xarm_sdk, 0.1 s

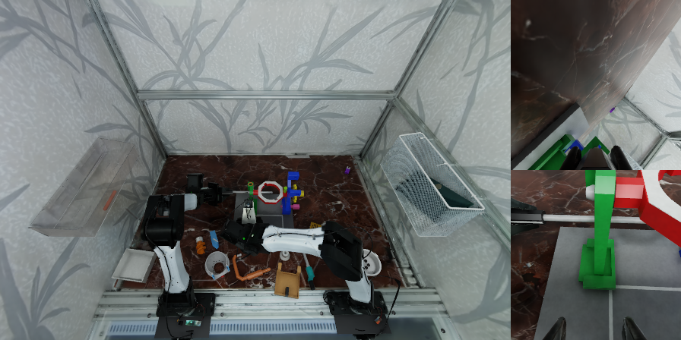R 288 79 106, 82 -2 -58, 0 -100 2, 43. L 452 188 55, 49 -70 -52, 71 -2 70, 22. Camera -111 61 894, 64 -1 -77, -1 -100 0
right.set_servo_cartesian([288.3, 78.5, 106.4, 178.0, -54.6, 1.3])
right.set_gripper_position(396)
left.set_servo_cartesian([452.4, 188.4, 54.9, 126.6, 29.3, 55.3])
left.set_gripper_position(200)

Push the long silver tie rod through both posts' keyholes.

right.set_servo_cartesian([288.3, 78.5, 106.5, 177.9, -54.5, 1.4])
right.set_gripper_position(400)
left.set_servo_cartesian([453.2, 180.6, 55.4, 126.3, 29.2, 55.4])
left.set_gripper_position(0)
